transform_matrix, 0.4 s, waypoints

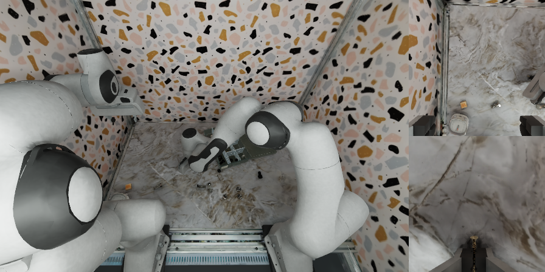R 394 131 12, 0 0 -100, 83 -56 0, 2. L 390 406 383, -1 0 -100, 3 -100 0, 78. Camera -131 68 894, 65 -1 -76, 0 -100 1
right matrix: 0.559 0.829 0.000 0.394 0.829 -0.559 0.003 0.131 0.002 -0.001 -1.000 0.012; gripper: 0.002
left matrix: 0.999 0.032 -0.005 0.390 0.032 -0.999 -0.004 0.406 -0.005 0.004 -1.000 0.383; gripper: 0.078

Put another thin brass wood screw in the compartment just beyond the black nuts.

right matrix: 0.550 0.835 -0.001 0.396 0.835 -0.550 -0.003 0.123 -0.003 0.000 -1.000 0.028; gripper: 0.000
left matrix: 1.000 0.031 -0.006 0.389 0.031 -1.000 -0.005 0.406 -0.006 0.005 -1.000 0.382
